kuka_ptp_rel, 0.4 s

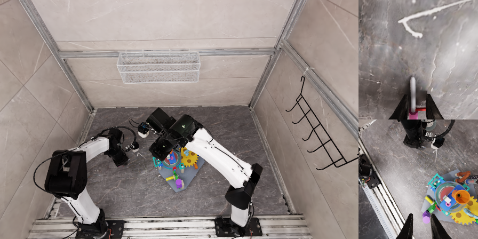R joints 53 105 121 -79 -7 -2, 227 41 291, 15 44 -88, 85 -52 -12, 24. L joints -5 104 61 -45 5 49, 320 260 16, 5 -10 -99, -81 -58 2, 22. Camera -104 -50 896, 64 0 -77, -2 -100 -1

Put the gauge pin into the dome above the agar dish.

R: GRIP(24.2)
L: PTP_REL {A1 0.01, A2 -0.13, A3 -0.12, A4 -0.03, A5 0.00, A6 0.01}
L: GRIP(22.6)
